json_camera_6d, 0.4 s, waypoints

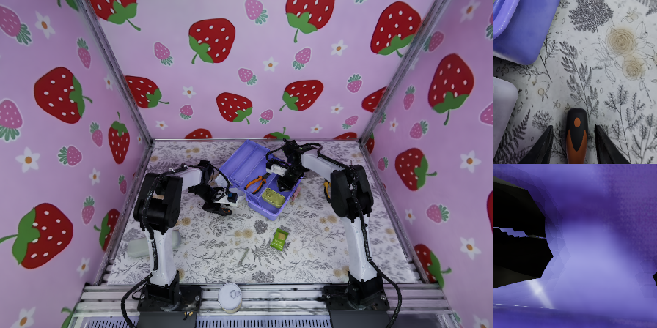R 161 104 1007, -26 58 77, 55 -56 62, 26. L -89 190 943, 54 64 55, -28 75 -60, 44. Camera 877, 0 -63 -78
{"right": {"position": [0.161, 0.104, 1.007], "rotation": [-0.790, -0.588, 0.177, 0.555, -0.560, 0.615], "gripper": 0.026}, "left": {"position": [-0.089, 0.190, 0.943], "rotation": [0.794, -0.167, -0.585, -0.281, 0.752, -0.596], "gripper": 0.044}}

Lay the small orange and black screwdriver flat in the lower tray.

{"right": {"position": [0.161, 0.104, 1.007], "rotation": [-0.790, -0.588, 0.177, 0.555, -0.560, 0.615], "gripper": 0.027}, "left": {"position": [-0.087, 0.197, 0.950], "rotation": [0.792, -0.167, -0.588, -0.289, 0.746, -0.601], "gripper": 0.031}}
